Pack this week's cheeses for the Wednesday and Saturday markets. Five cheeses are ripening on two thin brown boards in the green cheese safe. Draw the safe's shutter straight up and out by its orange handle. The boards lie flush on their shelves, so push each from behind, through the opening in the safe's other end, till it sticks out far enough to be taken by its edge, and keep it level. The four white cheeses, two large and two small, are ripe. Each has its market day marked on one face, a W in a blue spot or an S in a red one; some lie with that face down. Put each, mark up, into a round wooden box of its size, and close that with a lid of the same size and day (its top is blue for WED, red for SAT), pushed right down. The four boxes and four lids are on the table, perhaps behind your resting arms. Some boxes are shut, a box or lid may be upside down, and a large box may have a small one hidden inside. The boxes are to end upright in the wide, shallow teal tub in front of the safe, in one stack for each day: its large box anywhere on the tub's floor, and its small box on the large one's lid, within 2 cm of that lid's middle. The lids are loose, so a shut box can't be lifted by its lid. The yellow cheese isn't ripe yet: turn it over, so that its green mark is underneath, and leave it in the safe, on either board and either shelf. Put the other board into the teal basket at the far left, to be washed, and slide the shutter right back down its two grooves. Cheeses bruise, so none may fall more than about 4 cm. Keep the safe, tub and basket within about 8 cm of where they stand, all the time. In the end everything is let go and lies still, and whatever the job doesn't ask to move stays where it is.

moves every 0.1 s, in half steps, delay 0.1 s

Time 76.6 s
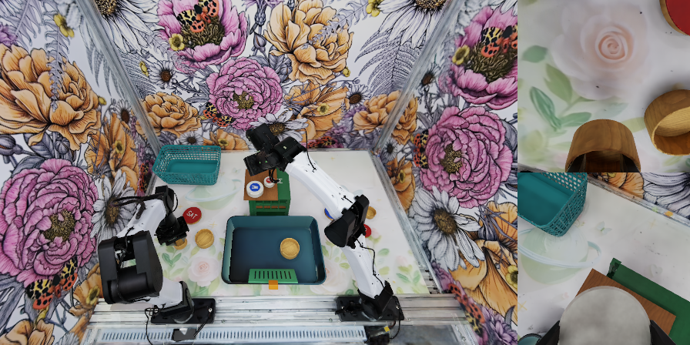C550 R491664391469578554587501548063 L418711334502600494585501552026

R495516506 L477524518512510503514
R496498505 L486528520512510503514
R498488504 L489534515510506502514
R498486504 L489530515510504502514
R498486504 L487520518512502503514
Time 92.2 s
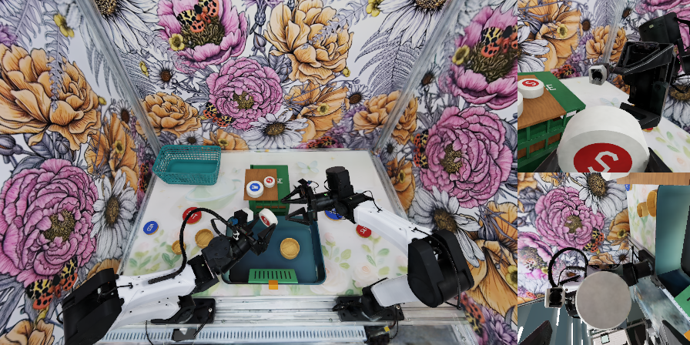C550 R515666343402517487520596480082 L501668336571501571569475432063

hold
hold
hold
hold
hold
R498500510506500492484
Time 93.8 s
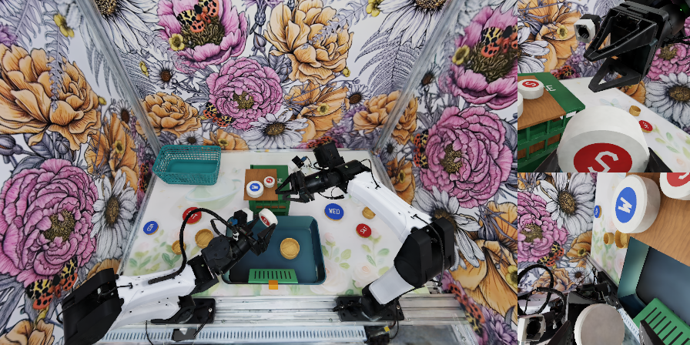C550 R512660354413549497548587512051 L501667336571500571569475432063

R501546536527504446500
R502544538527504446500
R503544541528504447500
R505542542528504447500
R507542543529506445500
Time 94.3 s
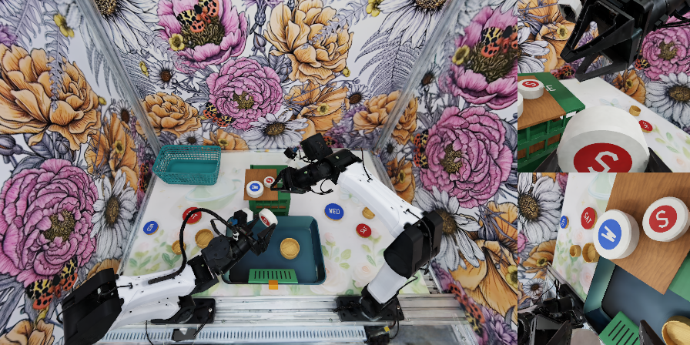C550 R509661361430570511569565531051 L501667336571500571569475432063

R507540543529506445500
R507538543531506446500
R508536545531506446500
R511536544530506448500
R512534536522506457500
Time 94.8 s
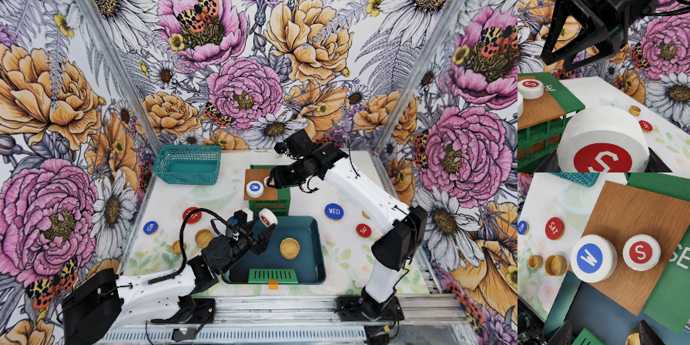C550 R507661367449582527583538542051 L501667336571500571569475432063

R514534533519506463500
R511530529518506466500
R506526529518506466500
R504526526516506470500
R504526526516506470500
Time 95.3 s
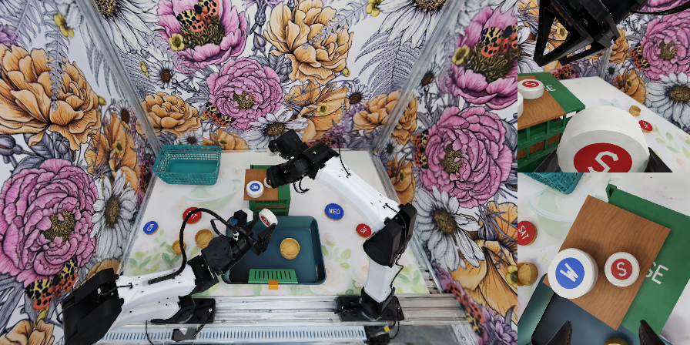C550 R507662372463585538587518546051 L501667336571500571569475432063

R505528527516506470500
R504524526512506473500
R504524520508506477500
R507526514506506483500
R507526510502506486500
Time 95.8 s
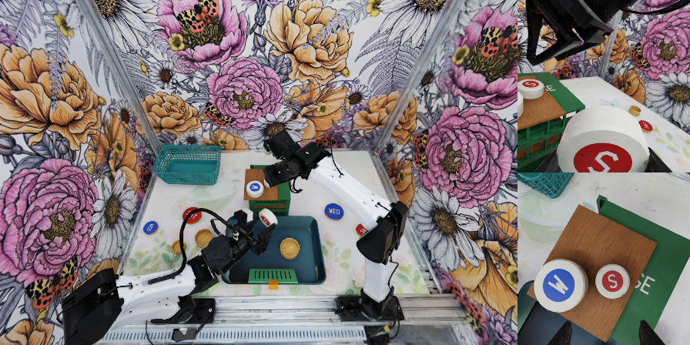C550 R507662375471585545588505546051 L501667336571500571569475432063

R506526507501504487500
R504526506500504489500
R503524503500504491500
R501522503499502493500
R502516501
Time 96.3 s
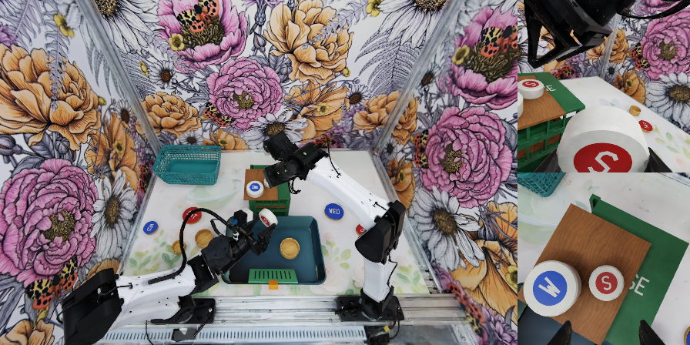C550 R507663375475585546589501545051 L501667336571500571569475432063

R502512501
R502506501
hold
hold
hold
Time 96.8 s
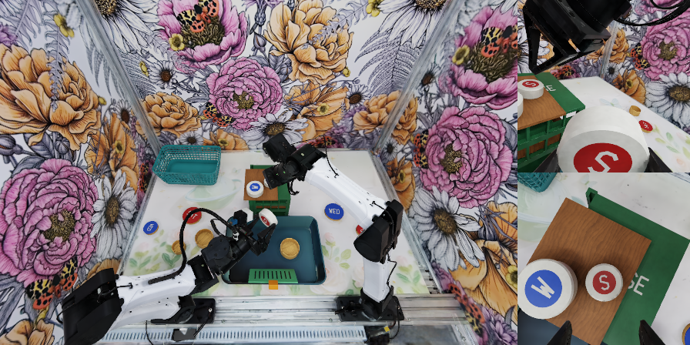C550 R508665375478586546589499545051 L501667336571500571569475432063

R499506506499492502500
R501514512499482502500
R496526518499476502500
R493530525500474504500
R488514521502480505500
R480516520502486505500
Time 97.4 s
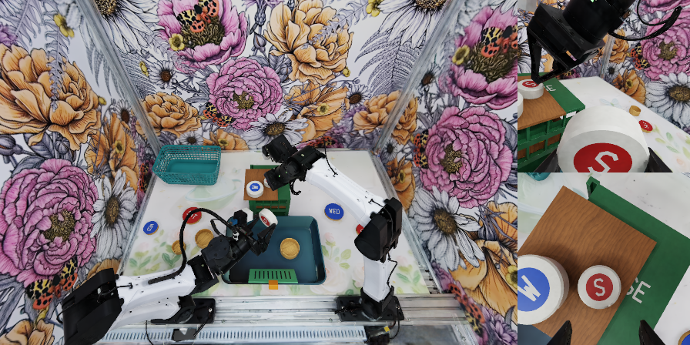C550 R509671377476587543585498552051 L501667336571500571569475432063

R477516516502490505500
R480518515501492507500
R483516512501494507500
R486512511501496507500
R487508514502496505500
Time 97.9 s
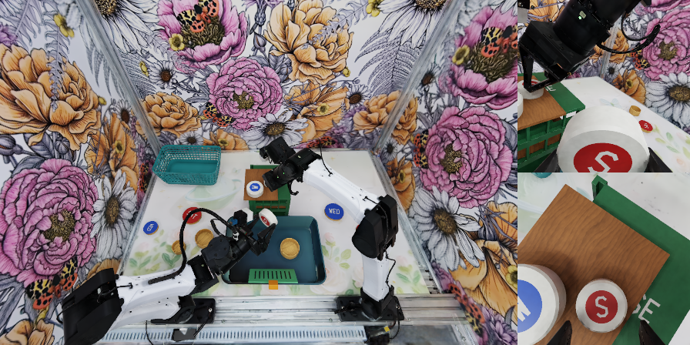C550 R507675380474587542583498556051 L501667336571500571569475432063

R487508514502496505500
R487512514
R490512513
R491508509
R494502508
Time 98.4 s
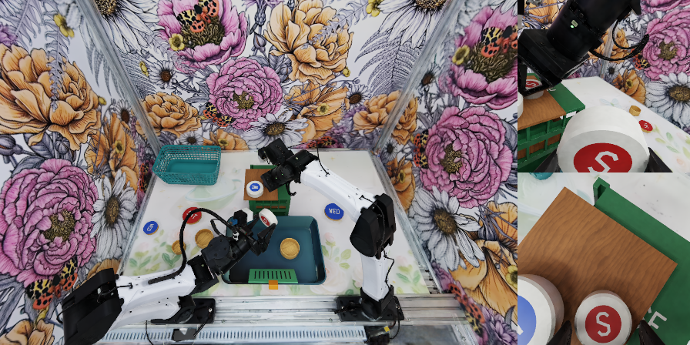C550 R505677381473586543583498556051 L501667336571500571569475432063

R496498505
R496498505
R496498505
R496498505
R497498503
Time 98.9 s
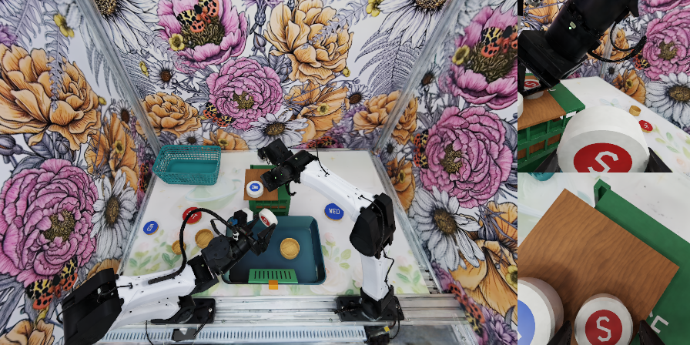C550 R505678382472586543582498557051 L501667336571500571569475432063

hold
hold
hold
hold
hold
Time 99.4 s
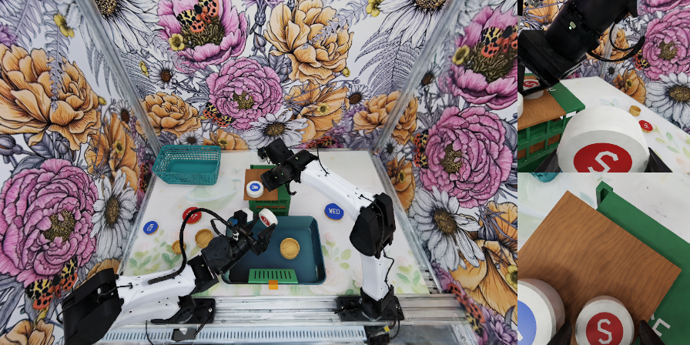C550 R505678382471586542582500557051 L501667336571500571569475432063

hold
R499498502500502500482 L504510500491500509490
R500498500500502500482 L510518498483502519490
R500498500500502500490 L519528498473502530490
R500498500500502500493 L524530500469502534490
R500484500500500500493 L523544497464502541490
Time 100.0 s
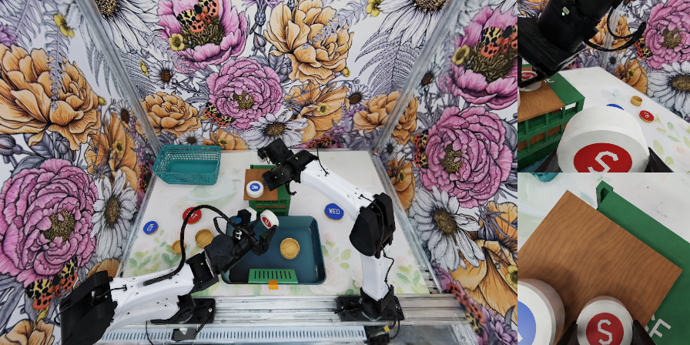C550 R505678382471586542582500557041 L503669335571510569570477432063

R502472501500500500493 L519560498460502545490
R505448498 L518570495456502548490
R513432495 L516572494455502550490
R543448487498504499490 L514564489458502545490
R574478477495508496490 L510556487462502540490
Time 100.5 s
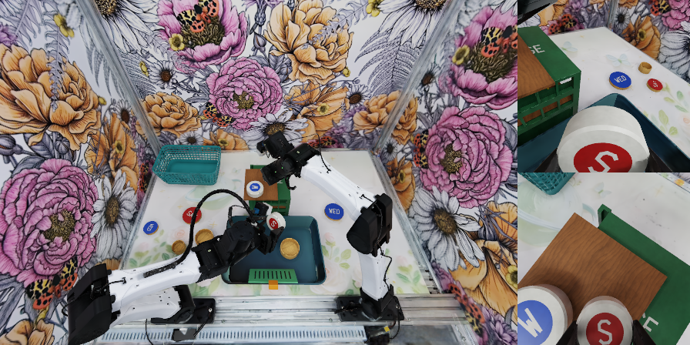C550 R504670384469584544582500557041 L508675335566541563574481435063

R595500469494508495490 L507550485465502534490
R599494466498508499490 L506546487467502533490
R591482469505506504490 L506542487468502532490
R582484474508504506490 L508540488469502530490
R577490480510504507490 L506538487469502530490
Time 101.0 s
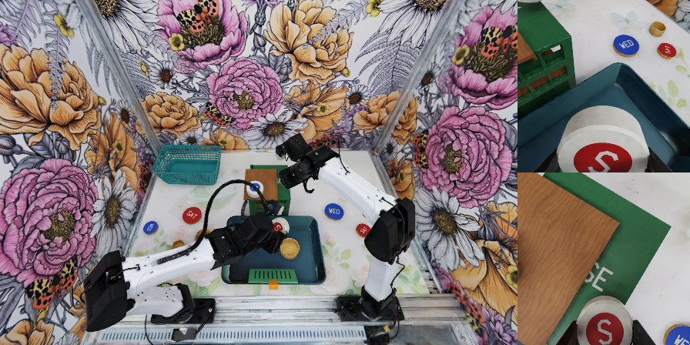C550 R522674379477588541586500550041 L511681334557563553576485436063

R576498482508504506490 L506538487468500532490
R575502484508504506490 L504538486470500532490
R575500484510504507490 L504538486470500532490
R574500481511502505490 L501540483470500532490
R573500480511502505490 L499538482468500532490
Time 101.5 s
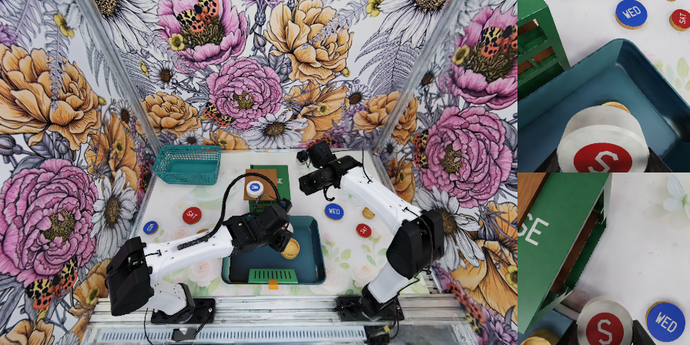C550 R540679376479588542590500544041 L514686334545579541577489437063

R572502482511502505490 L499538482467500533490
R574504483509502504490 L498538481469500534490
R574506481509502504490 L495538482468500536490
R573508480509502504490 L491540481468500536490
R572508478509500504490 L490538478467500538490
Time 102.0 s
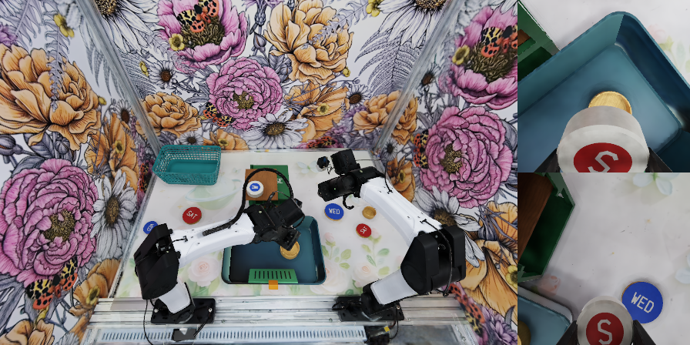C550 R558684373482588544592500538041 L518691334532590528577492436063

R571508479509500504490 L488538477467500538490
R570510481509500504490 L487538476467500538490
R568512480507500503490 L485538476467500540490
R566512480507498503490 L483538475467500540490
R566512480508498501490 L480534476470500537490
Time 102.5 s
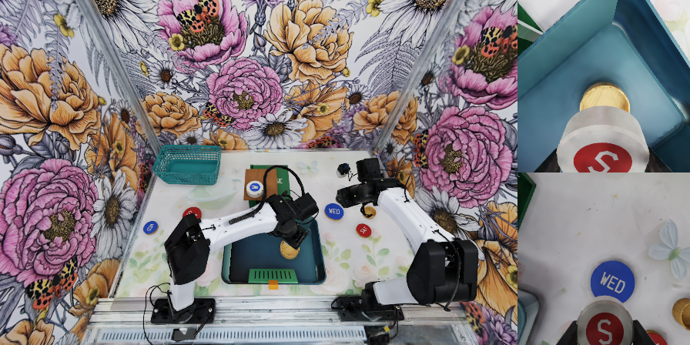C550 R575689369484588545595501531041 L522696334518597515577496436063

R569514479510498502490 L475530473471498535490
R567514478510498502490 L470526473474498534490
R566514480508498501490 L471520476479498528490
R564512481508496501490 L467516476483498523490
R563514482508496501490 L466514478485498519490
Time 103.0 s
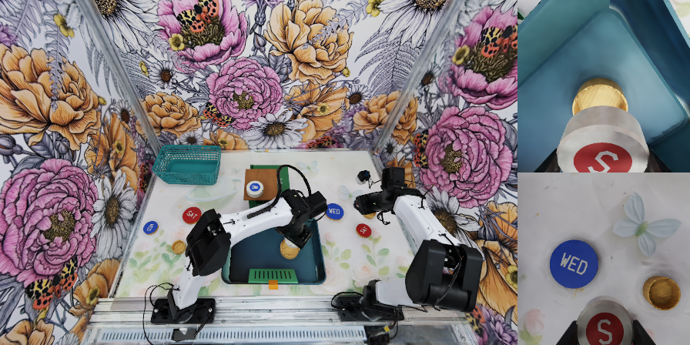C550 R593694365487587547597501525041 L524699333507600505577498436063

R561520482508496501490 L472510480488498517490
R555524481505496502490 L474510484489498515490
R544524485503494503490 L476510485489498515490
R534520487503494503490 L478510486492498514490
R515514491503492503490 L481508489492498512490
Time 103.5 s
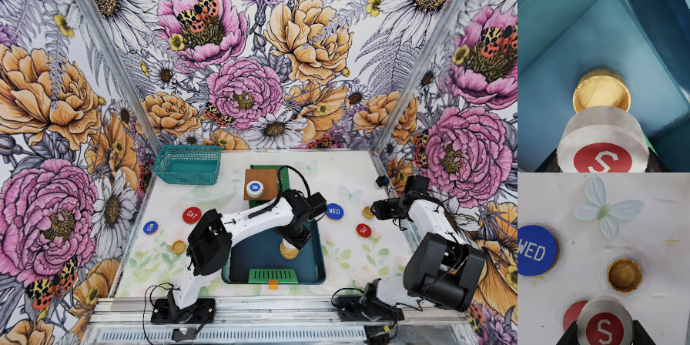C550 R608698362489587549598500520041 L522700331504600502577498436063

R510508493505492502490 L484504491494498508490
R506508492505494504490 L491500496
R509508491503496503490
R504510491
R501510492500496504490
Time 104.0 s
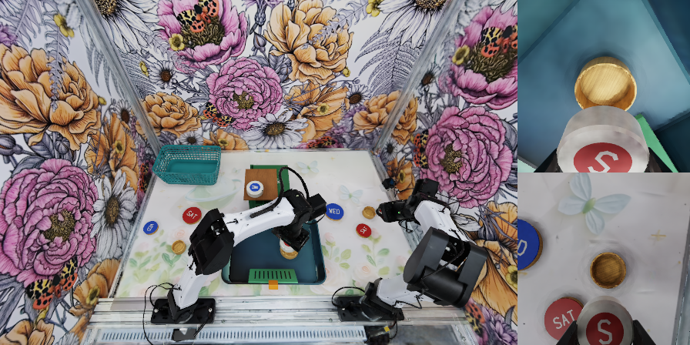C550 R614700362490586550598500520041 L520700330499600499577500436063

R501510492502496505490
R504508491502496505490
R501506494503496503490
R495504496503496503490
R488502497503496503490
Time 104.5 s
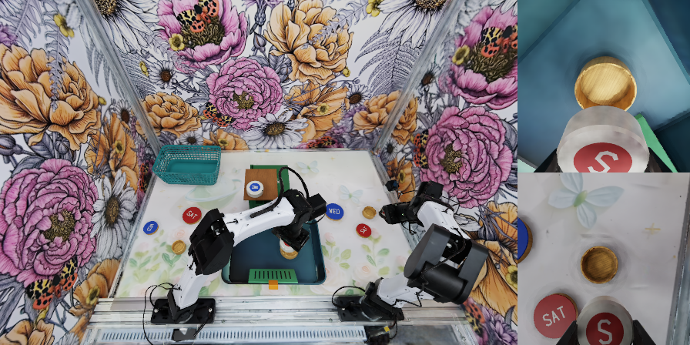C550 R617701361490586549598500520041 L520700330499600499577500436063

R488500497502496505490
R487502494502496505490
R487502494502496505490
R487502494
R491500496
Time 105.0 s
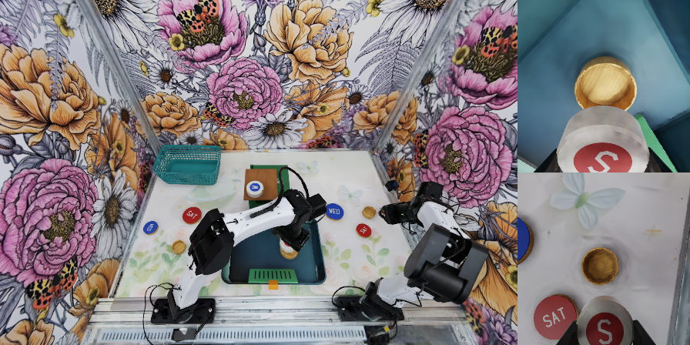C550 R616702361489586550598500521041 L520700330499600499577500436063

R495496498
R496496498
R499496497
R499496497
R501494498
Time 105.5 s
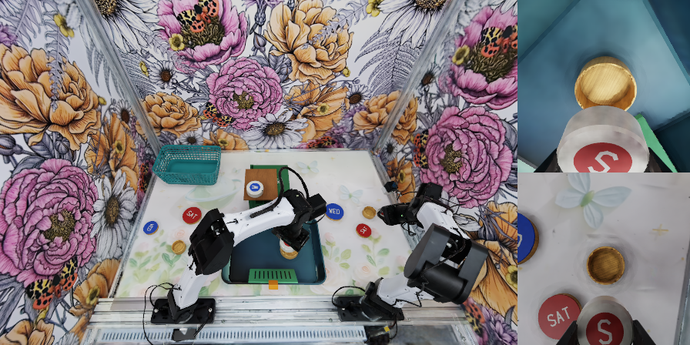C550 R615702360487586550598502522041 L520700330499600499577500436063

R501496498
hold
hold
hold
R495518522 L508520506
R488536545 L512538512
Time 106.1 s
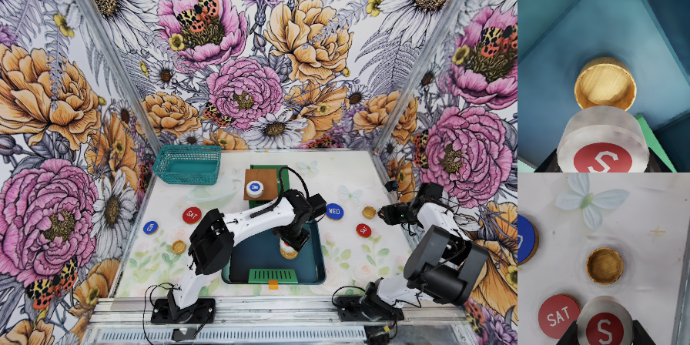C550 R616701360488585551598501522041 L520700330499600499577500436063

R487550562 L514546513503500499490
R487554567496502500490 L510544511
R499544561497506497490 L505536509
R509522548501508494490 L499526506
R517514541505508494490 L496528505
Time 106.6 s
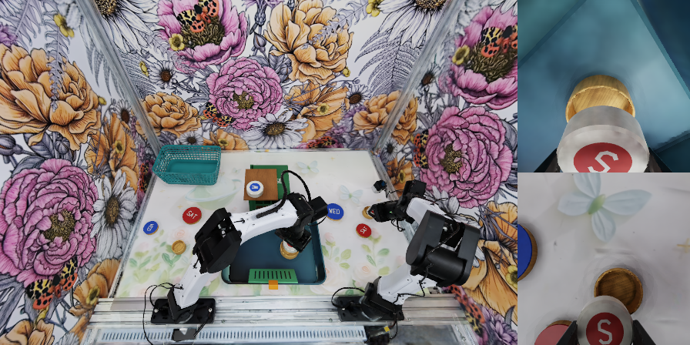C550 R611711367484587547597505525041 L523707332501600500577499436063

R517514534505508494490 L491530500
R515522529502508495490 L489532500
R512522521500506496490 L487526499
R510518516500506496490 L489518500
R508514512500504496490 L489514500
